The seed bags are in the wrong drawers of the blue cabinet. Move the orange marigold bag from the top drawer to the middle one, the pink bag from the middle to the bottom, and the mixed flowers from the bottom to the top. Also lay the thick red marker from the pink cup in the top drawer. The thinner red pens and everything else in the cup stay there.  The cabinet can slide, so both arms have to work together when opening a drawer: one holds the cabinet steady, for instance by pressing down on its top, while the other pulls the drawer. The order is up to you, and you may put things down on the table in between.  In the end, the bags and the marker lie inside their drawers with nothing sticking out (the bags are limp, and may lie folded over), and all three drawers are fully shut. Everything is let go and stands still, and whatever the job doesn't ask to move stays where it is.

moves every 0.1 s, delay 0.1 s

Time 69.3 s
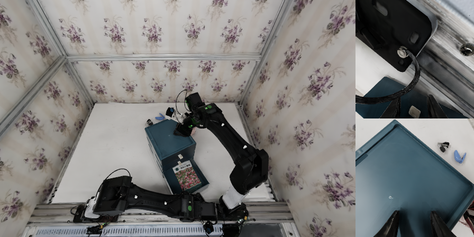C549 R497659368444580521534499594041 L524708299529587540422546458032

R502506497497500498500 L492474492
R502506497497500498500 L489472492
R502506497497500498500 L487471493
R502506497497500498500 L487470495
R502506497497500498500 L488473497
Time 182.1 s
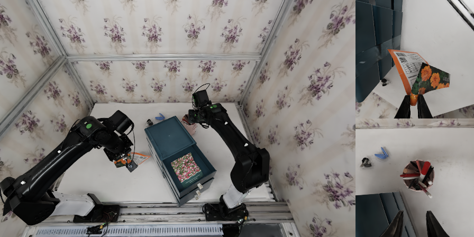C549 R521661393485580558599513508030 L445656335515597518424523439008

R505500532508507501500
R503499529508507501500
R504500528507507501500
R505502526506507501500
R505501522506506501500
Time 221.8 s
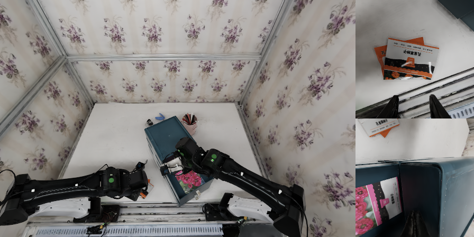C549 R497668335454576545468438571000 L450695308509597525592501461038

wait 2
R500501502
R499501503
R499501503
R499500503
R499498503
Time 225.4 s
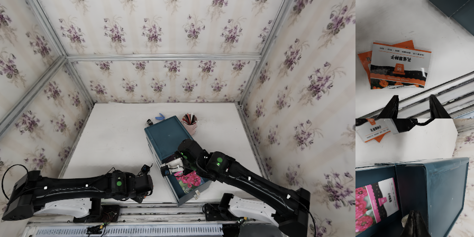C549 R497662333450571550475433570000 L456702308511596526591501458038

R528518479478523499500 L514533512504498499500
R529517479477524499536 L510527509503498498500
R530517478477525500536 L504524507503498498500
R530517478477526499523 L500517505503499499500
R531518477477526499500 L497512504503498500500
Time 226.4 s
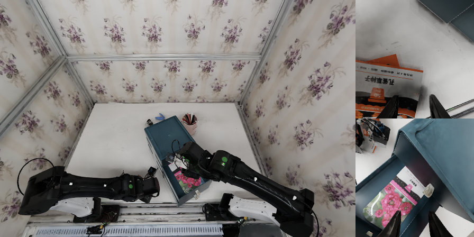C549 R507664327466583545530464589036 L462713311514595529591500458038

R531515475477526499500 L494505502501499502462
R532516474476526499500 L497504499500499501486
R532516474476526500500 L498504499499499501492
R532515474476526500500 L498503499499499501492
R532514473476526500500 L498503499499499501492
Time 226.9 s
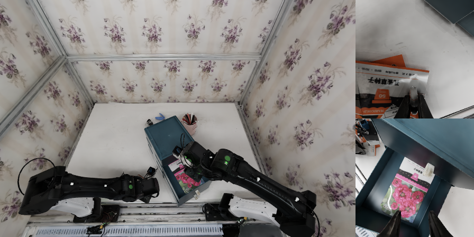C549 R513665324471588538557483580036 L461713312512594530591501459009

R531513472476525500500 L498503499
R530513472475525500500 L498503499
R530513471475525500500 L498503499
R530513470475525500500 L498503499
R525512472479517498500 L497491499
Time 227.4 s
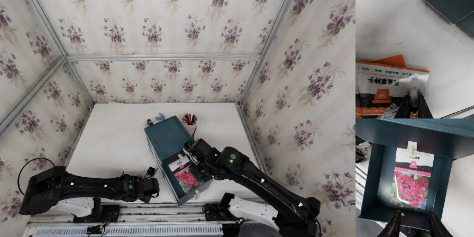C549 R519665321474592530580503560036 L461713312512594530591501459009

R520511474483510496500 L497479499
R516511477487505495500 L494465502
R515510479489503495500 L490454504
R515510480489502494500 L492461504
R515510481490501494500 L485464504
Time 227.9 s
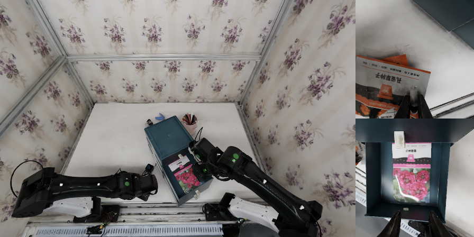C549 R521666319474593526586510550036 L460705313513594531592501461009

R514509482491501494500 L480465504498502502492
R512508486493500495500 L480463505499502501493
R510506490495500495500 L485456503499503500493
R508505493496500496500 L487456501498504500493
R505504496498500497500 L487458501498504501493
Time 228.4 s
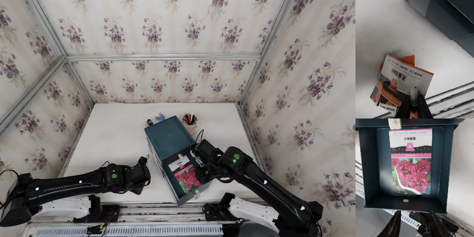C549 R523667315478596519587510549036 L454693316512594532593501462008

R502503499 L490470499498504501493
R500502500 L491475496498504501493
R500502501 L492477496497503500493
L495474498498502499492
L497474499499502498492
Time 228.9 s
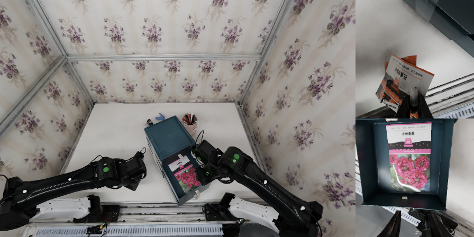C549 R524668314479596518587510548036 L450684317510595531592504461009

L498478498499502498492
L497481497499502498492
L497481498499502497492
L498481498499502497492
L499480499499502496492
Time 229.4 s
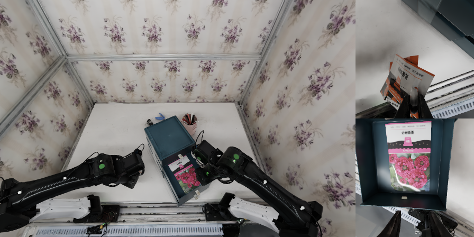C549 R525668314480596518587510548036 L449679317509595531592504461009

L500482498499502497492
L500485498499502497492
L501488497499502497492
L501490497499502497492
L502490498500502496492
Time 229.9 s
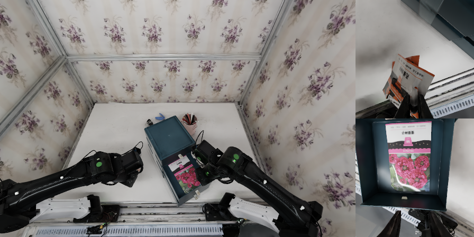C549 R524668314480596518587510548036 L448677317509595530592504460009

L502489498500502496492
L502490498500501496492
L502493499
L501498499
hold
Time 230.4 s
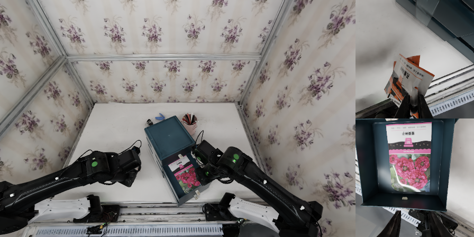C549 R524668314479596518587510548036 L449674317513595530591501459009

hold
hold
hold
hold
hold
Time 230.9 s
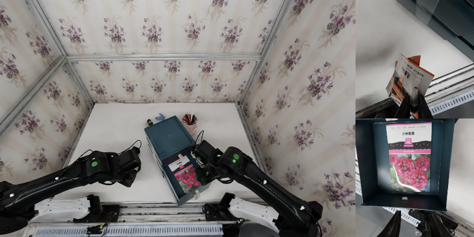C549 R524668314479596518587510548036 L448674317512595529591501459009

hold
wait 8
R501509504498502494493
R503518507496505488493
R504525510494507483495
R505528512494509480500
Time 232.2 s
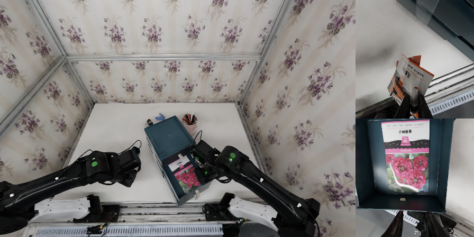C549 R525671315485598516588505547029 L448674317512595529591501459009

R505528511495509482500
R506528510497509484500
R506528507499507489500
R505531506500505492500
R503530504500503496500
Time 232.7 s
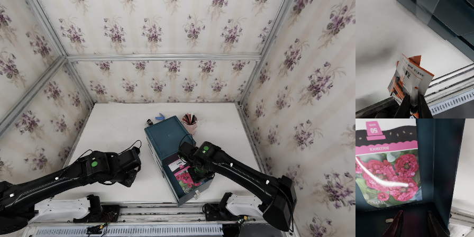C549 R526684318509599508591488539029 L448674317512595529591501459009

R501528503
R499522503
R499518504
R499510503
R500505502
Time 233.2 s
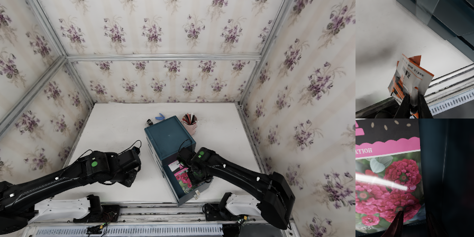C549 R526694319511599508592487538029 L448674317512595529591501459009

R501504501
R502504500
R502504500
R502504499
R502503499500501498472
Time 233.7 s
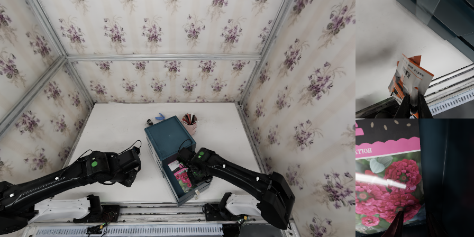C549 R526694319511599509592487538029 L448674317512595529591501459009

R502502499500501499472
R503501499500501498489
R502500498499500499493
R502500498499500499493
R501500498499500499493
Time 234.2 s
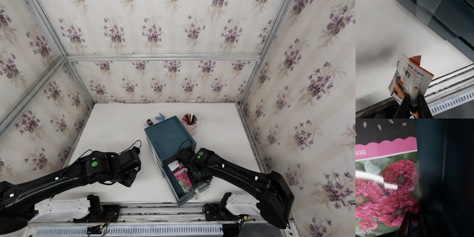C549 R526695320512599509592486536008 L448674317512595529591501459009

R501486498
R500472499500499500493
R498459497502496505493
R497451495505494509493
R496448490507491513493
R494446487509488516493
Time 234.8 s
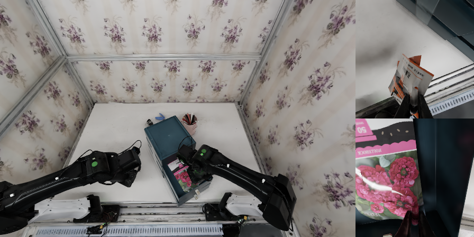C549 R525686320507599512592489537008 L448674317512595529591501459009

R486447487508489516493
R479447488507490515493
R466447491505494514493
R459447492504497513493
R456445494502500515493
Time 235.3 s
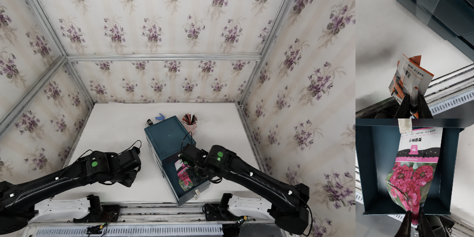C549 R517666315487597522587500549008 L448674317512595529591501459009

R457444497500502517493
R467439501500502521493
R474436503500500523493
R488434505501498525493
R497433509503497526493
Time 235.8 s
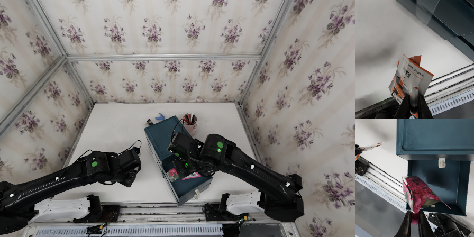C549 R501646316467592523585518549008 L448674317512595529591501459009

R501453506503496518493
R501469499503494512493
R500482494503494507493
R500485495503495506493
R500485497503496506493
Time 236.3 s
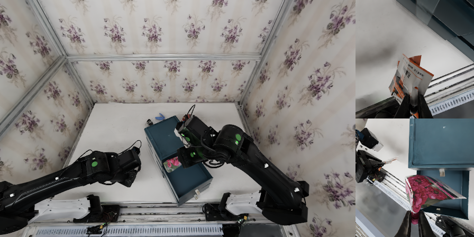C549 R501635319455586524582530548008 L448674317512595529591501459009

R500485497503497506493
R500485498503497506493
R500489499503498504493
R499494500502499503493
R498498502
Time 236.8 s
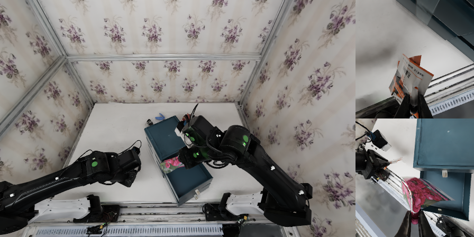C549 R502632317450583524579532552008 L448674317512595529591501459009

R498500502
R498500502
R498500502
R498501502
R499501502
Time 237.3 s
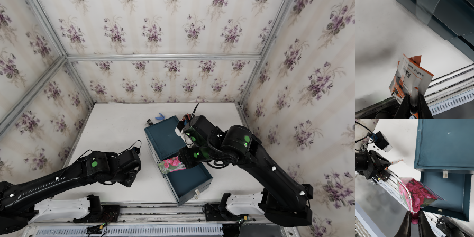C549 R501631317449583524578533553008 L448674317512595529591501459009

R499502501
hold
R500502500
R500502500
R500502500
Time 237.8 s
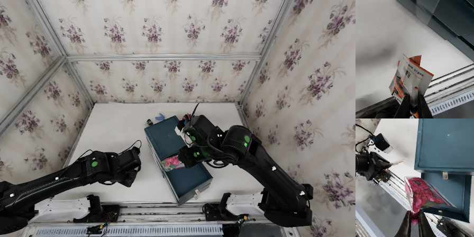C549 R501631318449582525578533553008 L448674317512595529591501459009

R500502500
R500502500
R500502500
R500502500
hold
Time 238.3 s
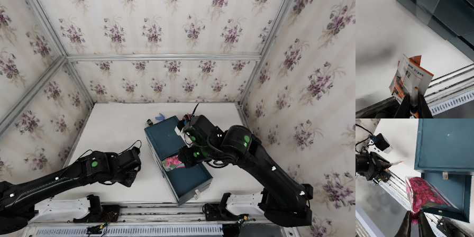C549 R501631318449582525578533553008 L448674317512595529591501459009

hold
hold
hold
hold
hold
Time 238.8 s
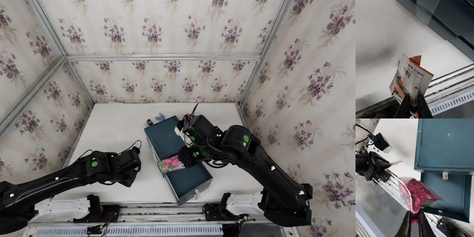C549 R501631318449583525579533552008 L448674317512595529591501459009

hold
hold
hold
hold
hold
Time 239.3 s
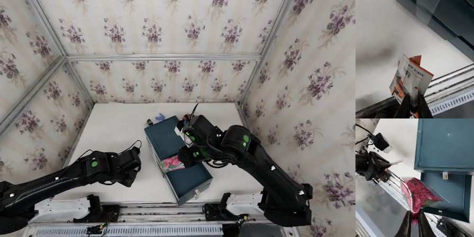C549 R501631318449583525579533552008 L448674317512595529591501459009

hold
hold
hold
hold
hold
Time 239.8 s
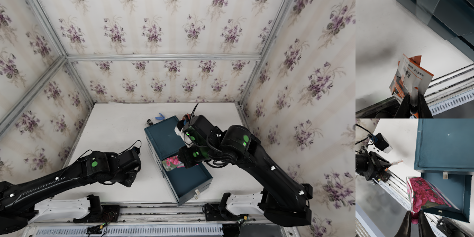C549 R501631318449583525579533552008 L448674317512595529591501459009

hold
hold
hold
hold
hold
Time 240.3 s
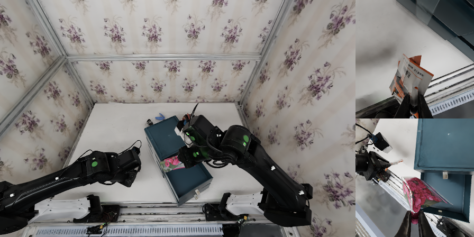C549 R501631318449583524579533552008 L448674317512595529591501459009

hold
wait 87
R513498508504502499493 L505497500501505501492
R525496517508505498493 L511494500502510501492
R536494523511506497493 L516491501504514502492
R530494516510503497493 L515489501504513500492
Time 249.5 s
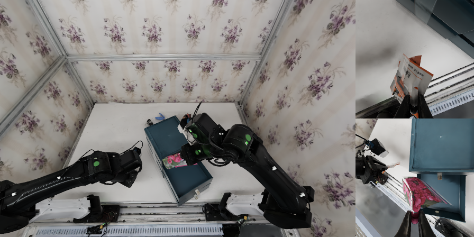C549 R505631321451582529581531549008 L449675317511595529590503456009

R531496516511501495493 L518487502505514499492
R532499518510501494493 L520487503506516499492
R535500521510502493493 L523486503506518499492
R537500520509501493493 L526484503506520499492
R536501518509499492493 L527482503507522499492
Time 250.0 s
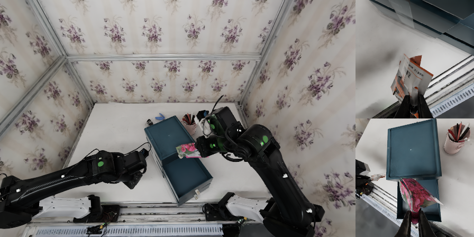C549 R519630331458580543587522543008 L455673316514594530580507440009

R528502513507497493493 L524484502506519499492
R526505512505496492493 L525482502507521499492
R527506514504496492493 L526479501507523500492
R520505510503496493493 L522481501506519499492
R520509510501496493493 L522478500506520499492
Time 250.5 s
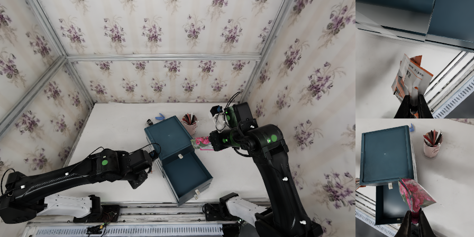C549 R533631339469580551592511538008 L463668317520593531563512423009

R519512511499495492493 L521477498506522500492
R524517514497497491493 L524472497507526500492
R522519513496497491493 L524471495507528501492
R518521510495496491493 L522471494507529501492
R517521509494496492493 L522472493506530502492
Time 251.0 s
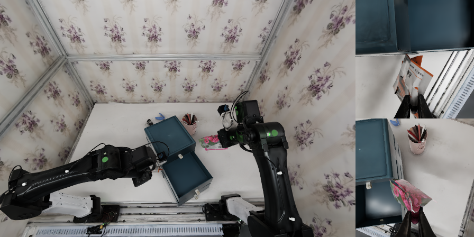C549 R544636344478584550593503536008 L470660317528591532540520410009

R516520508494496492493 L522473493506530502492
R517517507495497492493 L524474492505531502492
R515517505494497492493 L526475492505531501492
R515516504494498492493 L528476492505532500492
R514516503494498492493 L530478493505532500492
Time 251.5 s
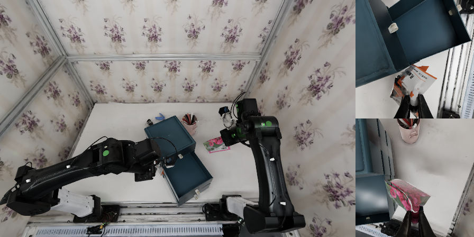C549 R550644347485590542593499536008 L478651317533590529508529404009

R514516502494498493493 L530481494505532500492
R514516502493499493493 L532484496505532501492
R515517503493499493493 L532486497505531501492
R513516502493499493493 L535488498505531500492
R513515501493499494493 L535490500505531500492
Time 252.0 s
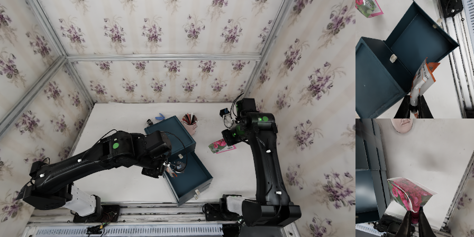C549 R555649348492593535593495536008 L489646317539589523473535410009

R512512501494498494493 L536492502505531500492
R512512501494499494493 L537493504505531500492
R511513500494499494493 L536495504505531500492
R511513500493499494493 L535497504505531500492
R512513500493499495493 L531499503504531500492
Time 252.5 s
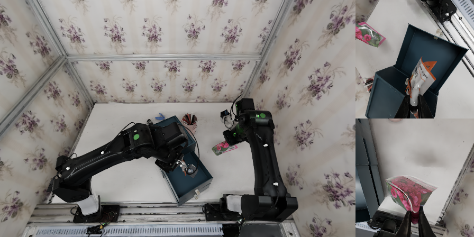C549 R559654349498596528593491536008 L504645321543589516443540428009

R512513500493499495493 L528501502504531501492
R509510499495499496493 L521509499502528502492
R505506498497498497493 L515517497500524504492
R502503498498498498493 L508529495496517507492
R501502499 L506535496494510508492
